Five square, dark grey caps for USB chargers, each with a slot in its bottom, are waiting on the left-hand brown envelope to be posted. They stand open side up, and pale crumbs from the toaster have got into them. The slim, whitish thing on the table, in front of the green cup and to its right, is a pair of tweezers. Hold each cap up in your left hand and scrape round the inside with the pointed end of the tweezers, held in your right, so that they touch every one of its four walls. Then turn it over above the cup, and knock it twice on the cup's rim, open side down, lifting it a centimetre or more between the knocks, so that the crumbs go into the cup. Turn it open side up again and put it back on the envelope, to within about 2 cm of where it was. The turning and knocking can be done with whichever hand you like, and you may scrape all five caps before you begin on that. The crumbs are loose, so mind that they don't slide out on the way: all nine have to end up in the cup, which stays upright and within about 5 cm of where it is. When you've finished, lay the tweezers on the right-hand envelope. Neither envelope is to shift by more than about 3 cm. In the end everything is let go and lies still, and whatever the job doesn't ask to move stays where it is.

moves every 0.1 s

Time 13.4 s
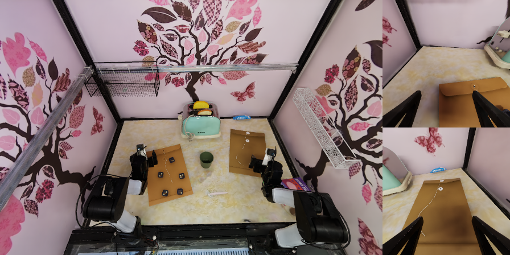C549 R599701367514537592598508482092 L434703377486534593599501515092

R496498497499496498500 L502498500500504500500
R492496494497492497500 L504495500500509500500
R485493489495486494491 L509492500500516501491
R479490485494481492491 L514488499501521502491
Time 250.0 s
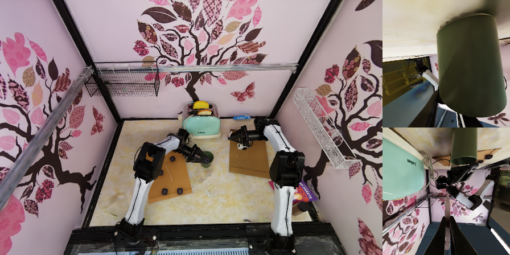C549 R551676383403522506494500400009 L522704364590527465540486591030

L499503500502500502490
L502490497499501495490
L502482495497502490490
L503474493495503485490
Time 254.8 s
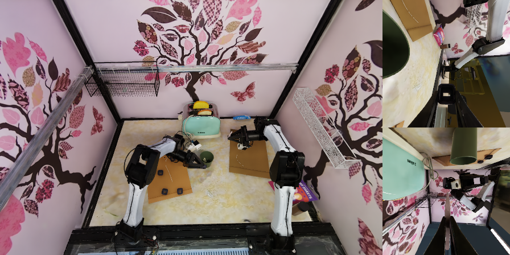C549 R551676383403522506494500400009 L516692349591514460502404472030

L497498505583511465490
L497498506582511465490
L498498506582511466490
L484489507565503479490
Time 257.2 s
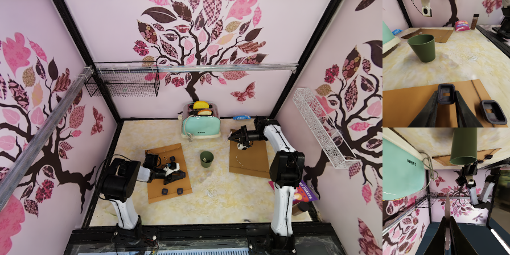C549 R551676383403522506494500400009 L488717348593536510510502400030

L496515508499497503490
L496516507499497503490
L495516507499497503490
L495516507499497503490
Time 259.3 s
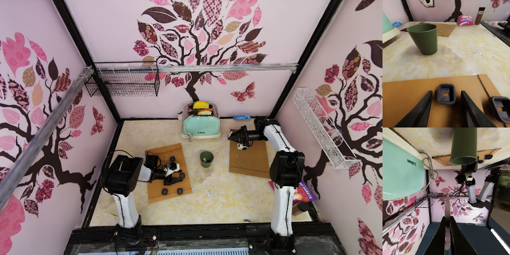C549 R551676383403522506494500400009 L487722350591539512513500401051

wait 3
L500496500501500500500
L501491501503500500500
L501482504506500499500
L501473506509500499500
L495471507509500499500
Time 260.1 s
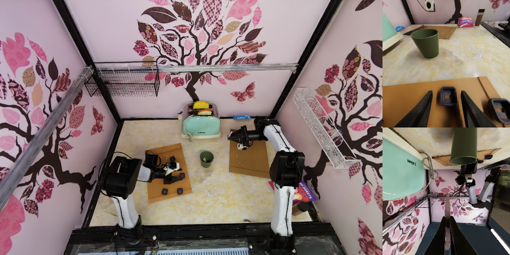C549 R551676383403522506494500400009 L487718351591538513513504401051

L487475505506500499500
L475482505503499500500
L467483505
L464484503503502499500
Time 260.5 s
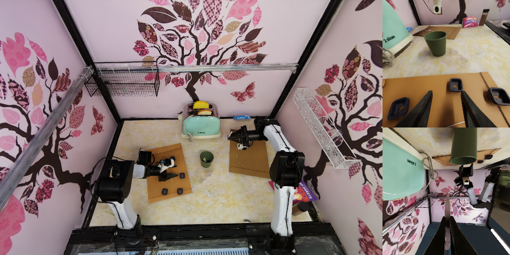C549 R551676383403522506494500400009 L478715354590540519518507402051

L465485500503504498500
L465489496502505498500
L469494493501505497500
L479499489499505496500
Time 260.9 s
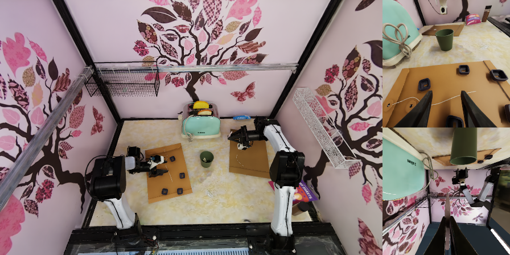C549 R551676383403522506494500400009 L465713358589541521518511402051

L485500487498505496500
L488499490499504496500
L487497495500503496500
L488497496500502496500
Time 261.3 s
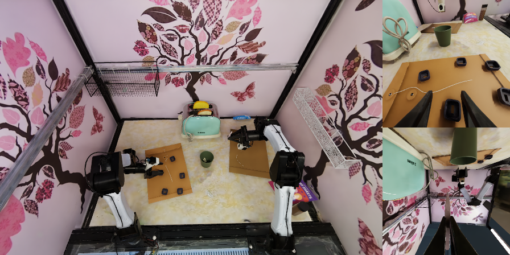C549 R551676383403522506494500400009 L459715357589541519516511402051

L493496496500502496500
L496497495500501496500
L497498496499501496500
L496499498499500496500
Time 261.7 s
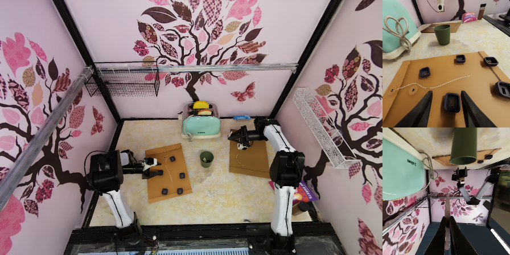C549 R551676383403522506494500400009 L457715356590540518515512402051

L495500499499500496500
L495500499499500496500
L497499499499500497500
L499497498499500497500
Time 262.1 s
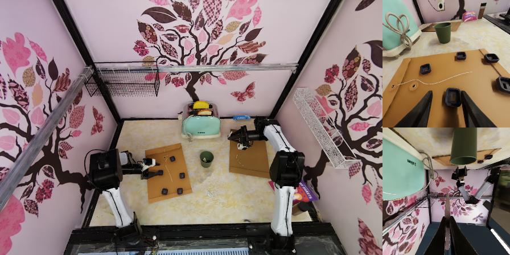C549 R551676383403522506494500400009 L455717357590540518515512402051

L501496498499500497500
L501495498498500497500
L501495498498500497500
L501495498498500497500
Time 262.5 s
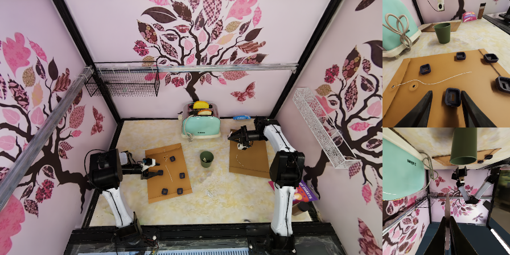C549 R551676383403522506494500400009 L455717357590540518514512402051

L501496498499500497500
L501497499499500497500
L501498500
hold
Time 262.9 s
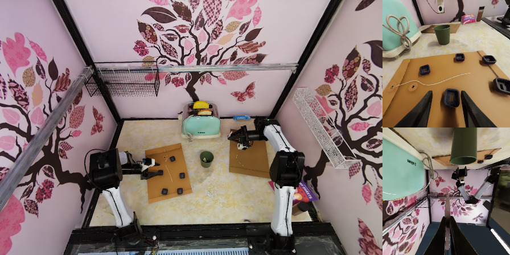C549 R551676383403522506494500400009 L455716356591538517515510402051

hold
hold
hold
hold
L499506498498500499509
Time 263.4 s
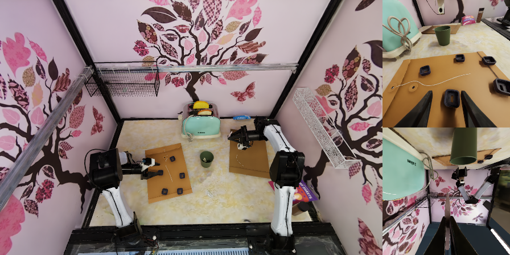C549 R551676383403522506494500400009 L455716356591537518515510402053

L498510496496499499509
L498513494494499499505
L499510494495499499500
L500509494496500499500
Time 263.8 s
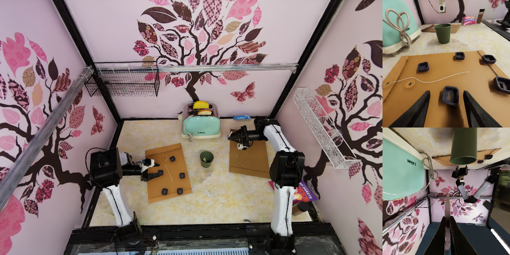C549 R551676383403522506494500400009 L454719356591537517516506401060

L501509494496500499500
L502510493495500499500
L502510494495500499500
L502510494495500499500
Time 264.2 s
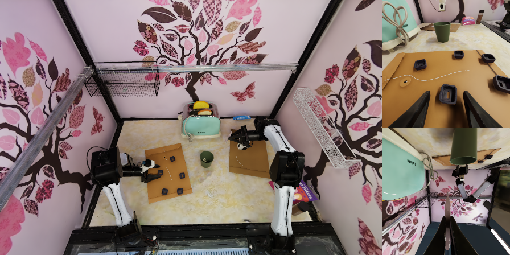C549 R551676383403522506494500400009 L455721355592536516516502401060

L502507495496500499500
L501504496
L501502497
L501502497
L501502497
L501502497
L501502497
L501501497
L501501497
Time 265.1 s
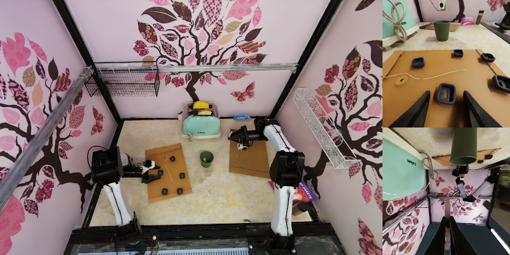C549 R551676383403522506494500400009 L455722354592536515516500401060

L501501497
hold
hold
hold
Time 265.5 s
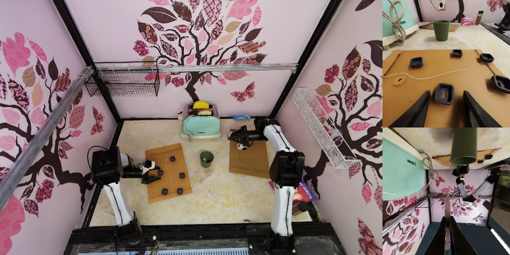C549 R551676383403522506494500400009 L455723353592536515516499401060

hold
L500500501500500501460
L500500501500500501460
L500500501500500501479
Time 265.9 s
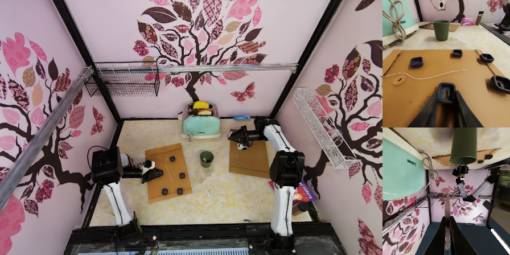C549 R551676383403522506494500400009 L455723353592536515516499401030

L499500501501501501490
L499500501501501501490
L499500501501501501490
L499495502503501501490
L499491504505501502490
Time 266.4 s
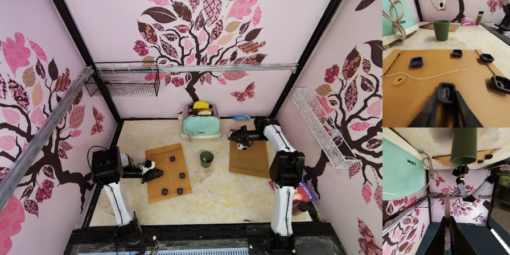C549 R551676383403522506494500400009 L455723353592536515516499401030

L498482507508501503490
L497473510512501504490
L498468509505502503490
L501468507497503501490
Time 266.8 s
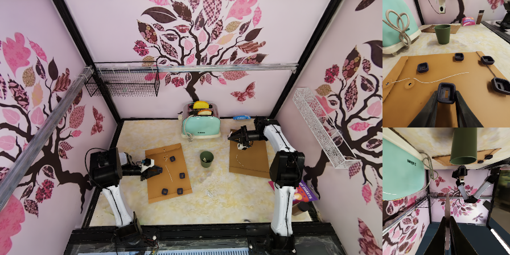C549 R551676383403522506494500400009 L455718355592536517516506401030

L512468505492507500490
L524466501490511500490
L531466498491513500490
L536468498495514501490
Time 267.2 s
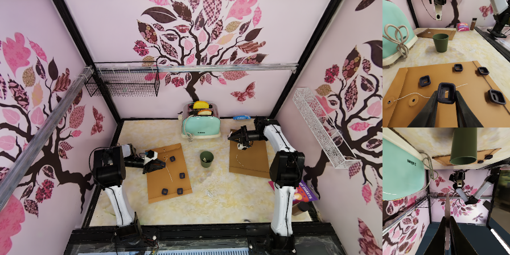C549 R551676383403522506494500400009 L461707359593537505506500400030

L536472499499514501490
L538474501503514501490
L526480501503510501490
L526483503502508501490
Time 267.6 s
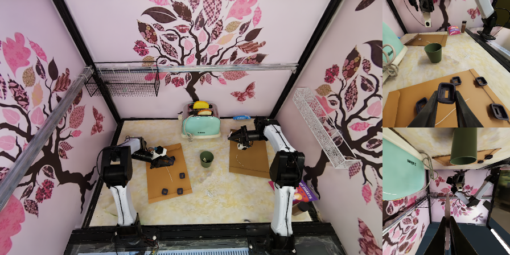C549 R551676383403522506494500400009 L473701359593537492491502400030

L530484505501508500490
L537482508501509500490
R495499498500498501492 L544484508500509500490
R489499496500497501492 L544490508496508500490
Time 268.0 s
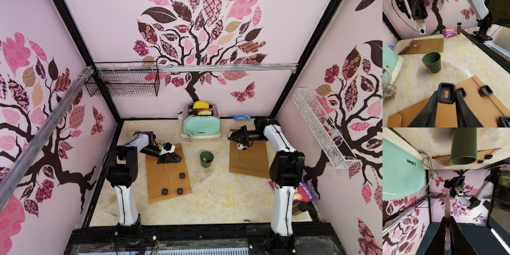C549 R551676383403522506494500400009 L484696361591538484480506402030

R485499495500496501492 L543494509495506500490
R486499495500497501492 L529496509496503499490
R480499493500495502492 L530496509497503499490
R475499490500494502492 L534495512497503498490
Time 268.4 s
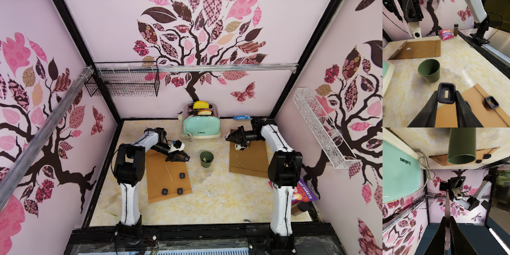C549 R547677381403522502498500400009 L495695363589539477474502403030

R470497488500492502492 L542495515498505498490
R476497490500494502492 L534496510498504498490
R475498489500494502492 L534498509498504498490
R476498489500494502492 L533499509497503498490
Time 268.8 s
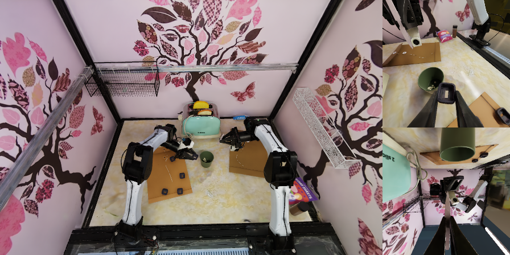C549 R539677378403522495505499400009 L506695365587539471468501405030

R475498488500493502492 L536499512498504497490
R478497489500494502492 L529499509498503497490
R480498490500495502492 L526499506498503497490
R483499491500496501492 L521498505498502497490
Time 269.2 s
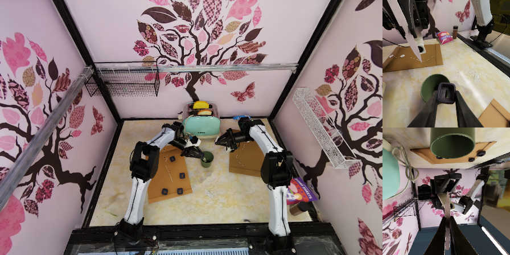C549 R532677375403522489511499401009 L514695368586539467465500406030

R484500492500496501492 L520498506499501497490
R485499492500496501492 L518499504498502498490
R487498493501496501492 L516499503499502498490
R489499494500497500492 L512499504
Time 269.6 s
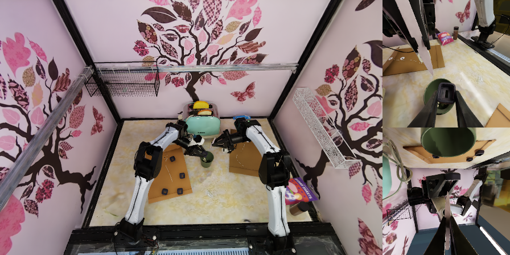C549 R528677372404522486514499401009 L519695369586538466463500407030

R490499494 L507499501
R490500494501497500492 L505499501
R490501494501497499492 L504499501
R492499495501497499492 L504499501
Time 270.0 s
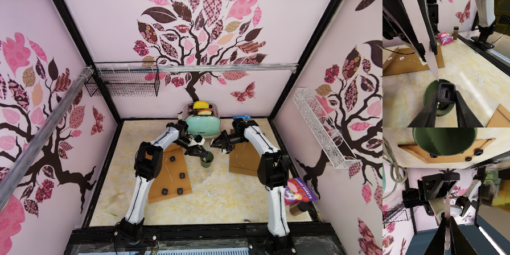C549 R526678371404522484516498401009 L519696369586538466463500407030

R494499496 L504499501
R497499498 L504499501
R498501498 L503499500
R498501499 L502498500
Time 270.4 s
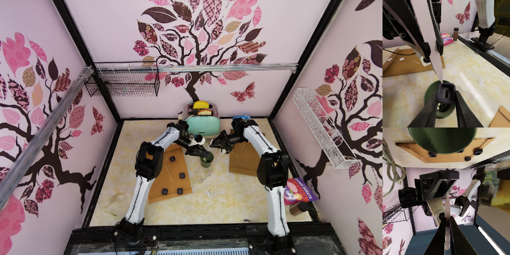C549 R525677371404523483517499402009 L520695369586537465463499407030

R498502499
R498502499
R498502499
hold
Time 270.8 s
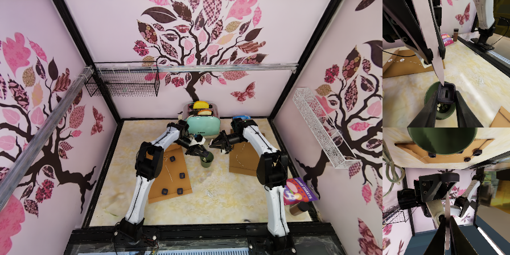C549 R525678370404523482518499402009 L520695369586536465463500407030

hold
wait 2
R496500500
R492501500499500499492
R491505499499499496492
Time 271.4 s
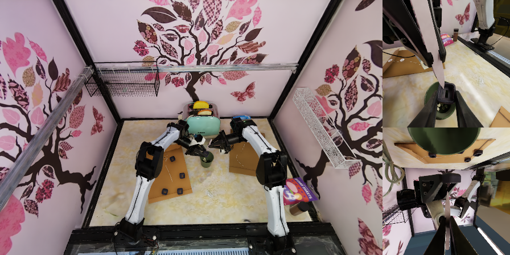C549 R523678370405524482519499402009 L520695369586536465463500407030

R492509497499499494492
R494512498501499491492
R496515499503499490492
R497513500503499491492
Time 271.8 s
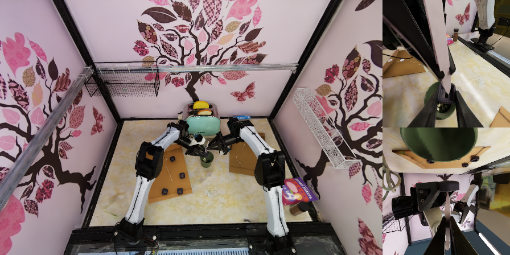C549 R521682369407531480521498402009 L520695369586536465463500407030

R498510500503499494492
R498505503506499497492
R498502507509499500492
R497500510515498502492
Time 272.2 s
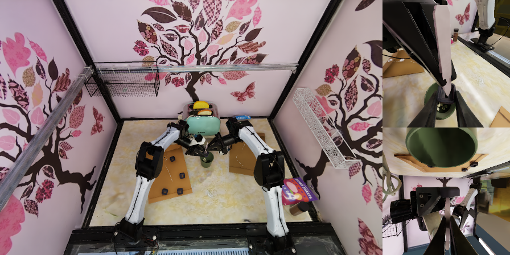C549 R520683369409535480522501402009 L520695369586536465463500407030

R495500511519497504492
R492499506513497503492
R490498500506498502492
R490497495498499501492
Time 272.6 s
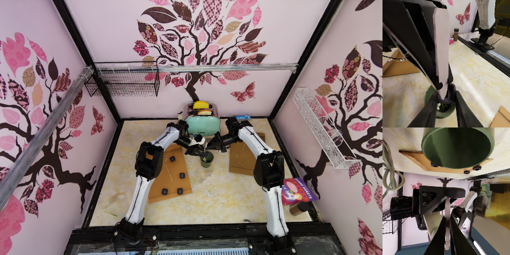C549 R520684371409536481523508403009 L520695370586536465463499407030

R491497492492500500492
R495497489486502498492
R498497488483503497492
R500497490485503498492
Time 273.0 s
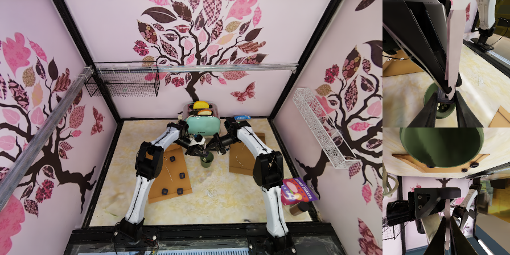C549 R519684368409536478523498403009 L520695369586537465463499407030

R504497493487503498492
R507498495489504498492
R509498495488504498492 L499500502
R509498496489504498492 L499500502
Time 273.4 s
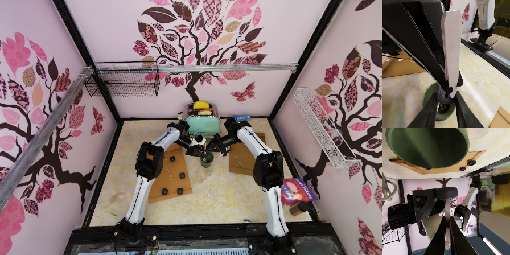C549 R519684368410536478521493403009 L521695369586537464462499407030

R508498496491503498492 L499500502
R508499497493502499492 L499500502
R506499497495502499492
R505499497496502499492
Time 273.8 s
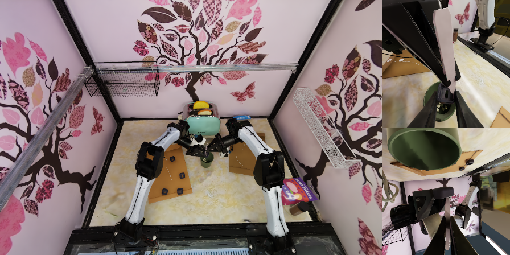C549 R521684368410536478519489403009 L521695369586537465462500407030

R503499498496501499492
R503499498496501499492
R504499498496501499492
R504499498496502500492
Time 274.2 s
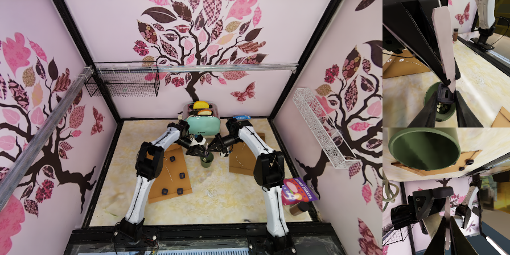C549 R521684368410537478519488403009 L521695369586537465462500407030

R503499497496501500492
R501500497497501500492
R500498497
R500498498
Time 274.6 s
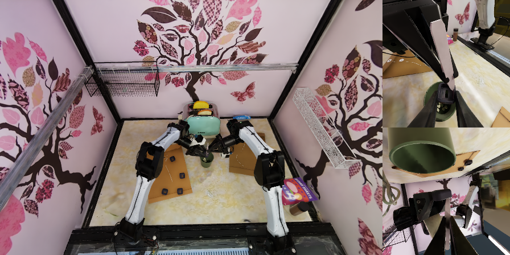C549 R522685367410537478518485403009 L521695369586537465462500407030

R500496499
R499494500
R499494500
R499494500
R503493501501501501492
R506492501499502502492
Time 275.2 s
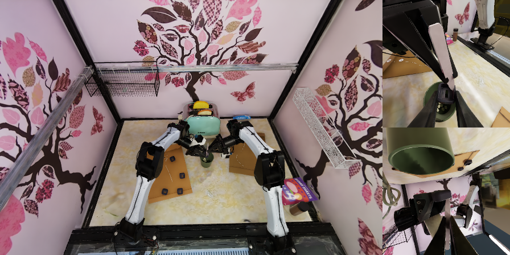C549 R522685367410536478517483403009 L521695369586536464462500408030

R508492505503501503492
R507492508508501504492
R505492511514499506492
R503492514520498506492
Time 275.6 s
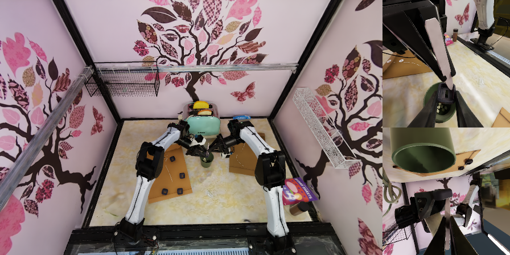C549 R523684368409535479517487402009 L521695369586536464462500408030

R498493515523496507492
R494493514523496507492
R493492512521496506492
R493493509517496505492
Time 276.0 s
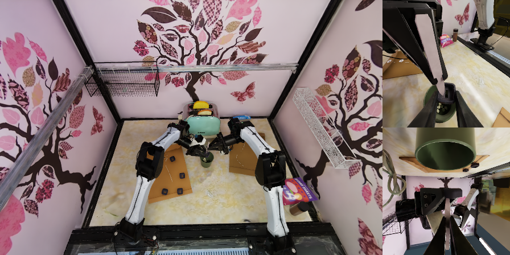C549 R523684370408534482520501402009 L521695369586536465462500408030

R492494506513497504492
R490494504512497503492
R489494503510497503492
R492494503508497502492
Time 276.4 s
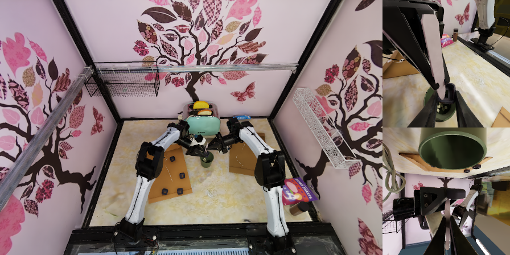C549 R521684371408534481522505403009 L521695369586536465462500407030

R493494503508498502492
R494494503508498502492
R494494504507498502492
R495494504507498502492
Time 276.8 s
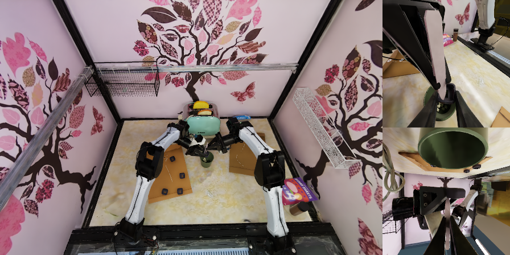C549 R521684370408534481522506403009 L521695369586536465462500407030

R495494504507498502492
R495495503507498502492
R496497503505499502492
R498498503504499502492
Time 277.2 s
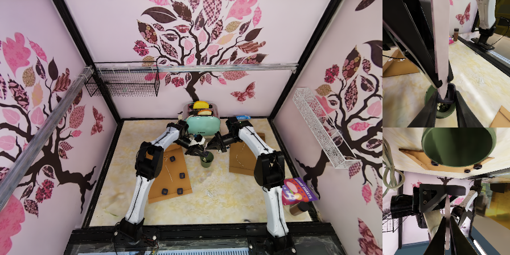C549 R520683371408535481523509403009 L520695370586536465463499407030

R498498502503500502492
R499498502 L502499499
R499499502 L502499498
R499499501 L502499498
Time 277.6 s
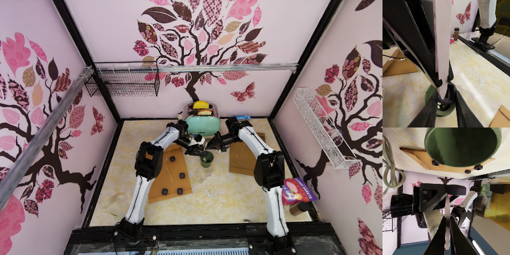C549 R520683371408535482523511403009 L519696370586537466463500407030

L503499498
R500498501 L503498498
R500497501 L503497498
R500497501 L503497498
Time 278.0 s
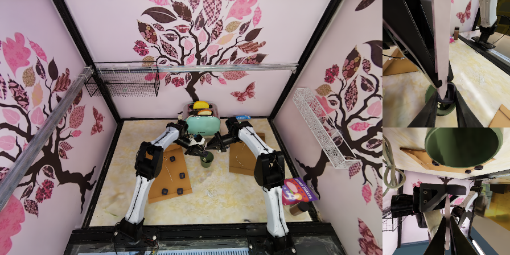C549 R519683371408534482523511403009 L519696370586538466463500407030

R500497501 L503497498
R499499500501499499492 L503497498
R497501499 L503497498
R495501497499499498492 L503497498
R493501495497499497492 L502497498
R494501495498499497492 L502497498
R494501495498499497492 L502498499
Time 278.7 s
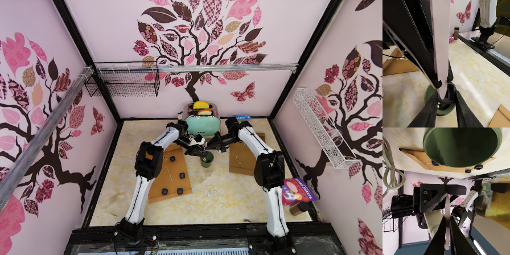C549 R519683371408534482523509403009 L519696370586538466463499407030

R494502495499498497492 L503497499
R494502495499498498492 L502497499
R494502495 L502498500
R494502495 L502498500
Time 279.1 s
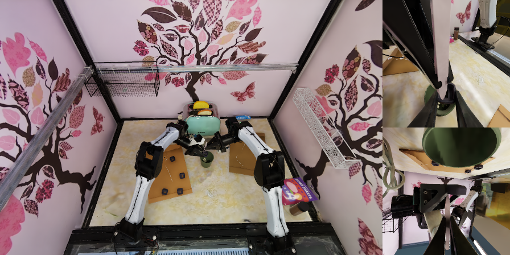C549 R519683371408535482523509403009 L519696370586538466463498407030

R495502496 L502498500
R495502496 L502498500
R496502496 L502498500
R496503497
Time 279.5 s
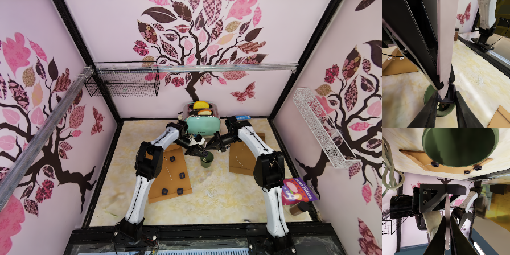C549 R519683371409537481524509403009 L519696369586537465463498407030

R496503497
R496503498
R496503498 L502499501
R496503498
R497503498 L502499501
R497503498 L502499501
R497503498 L502499501
R496503498 L502499501
R497503498 L502499501
R502503498495501500492 L502499501
R507503498491503499492 L502499501
R505503497492502500492 L502500501
R502503497493502500492 L501499502
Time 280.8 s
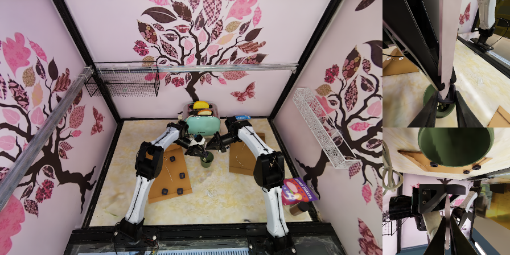C549 R519683370409537481524507403009 L520696369586537465463498407030

R496503497496500501492 L501499502
R492503497499499501492 L500499502
R492502496498499502492 L500499502
R492501495496499502492 L500500502
